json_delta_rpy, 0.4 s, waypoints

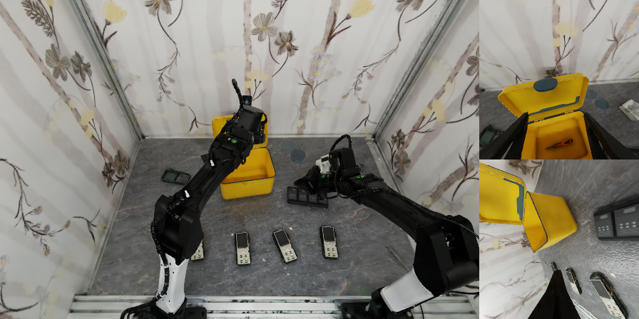R 384 -110 168, 42 66 -63, -34 -53 -78, 0. L 543 67 297, 88 -7 -47, -10 -99 -4, 78. Camera -100 94 904, 63 0 -78, -2 -100 -2

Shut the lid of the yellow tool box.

{"right": {"position": {"x": 13.3, "y": 19.2, "z": 7.6}, "rotation": {"roll": 3.2, "pitch": -1.9, "yaw": 0.2}}, "left": {"position": {"x": 7.1, "y": 7.7, "z": 15.7}, "rotation": {"roll": -1.6, "pitch": -3.1, "yaw": 10.5}, "grip": 0.83}}
